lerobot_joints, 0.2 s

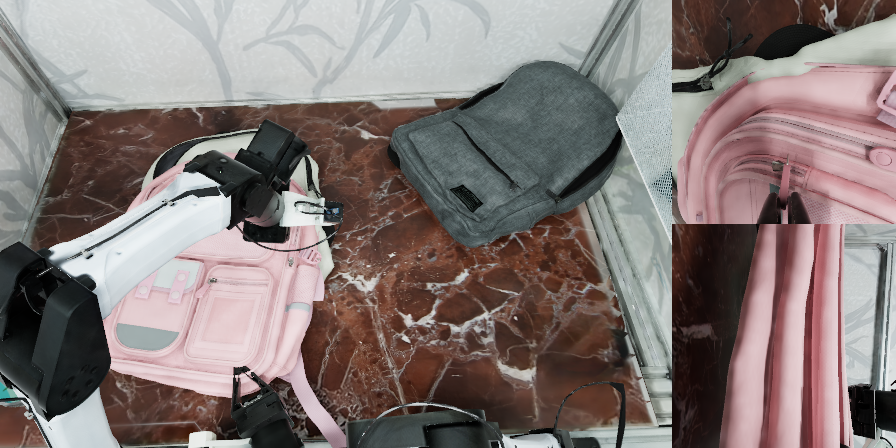R joints 92 128 47 66 63 -77, 136 119 68, 88 45 -12, 11 6 99, 42. L joints -34 112 90 -46 -9 63, 388 70 112, 37 -7 -93, -92 10 -38, 5. Camera -7 -26 789, 48 0 -87, -4 -100 -2
{"right_j1.pos": 92.0, "right_j2.pos": 128.0, "right_j3.pos": 46.9, "right_j4.pos": 66.2, "right_j5.pos": 63.2, "right_j6.pos": -76.9, "right_grip.pos": 46, "left_j1.pos": -34.2, "left_j2.pos": 112.4, "left_j3.pos": 89.6, "left_j4.pos": -46.1, "left_j5.pos": -8.6, "left_j6.pos": 63.4, "left_grip.pos": 5}

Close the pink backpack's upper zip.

{"right_j1.pos": 91.7, "right_j2.pos": 128.3, "right_j3.pos": 47.0, "right_j4.pos": 66.5, "right_j5.pos": 63.1, "right_j6.pos": -76.9, "right_grip.pos": 1, "left_j1.pos": -34.1, "left_j2.pos": 112.7, "left_j3.pos": 89.7, "left_j4.pos": -46.9, "left_j5.pos": -8.7, "left_j6.pos": 63.3, "left_grip.pos": 0}
